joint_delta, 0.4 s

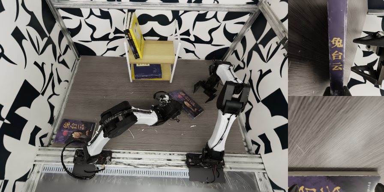R joints -7 130 108 -82 -10 38, 384 -330 52, -21 21 -95, -73 -68 1, 90. L joints -60 124 74 22 -13 -97, 302 -188 71, 60 -64 -48, 31 -36 88, 12. Camera -125 38 904, 50 0 -86, 3 -100 2

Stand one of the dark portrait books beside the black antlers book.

R495504510492498494501 L499479499524492503488
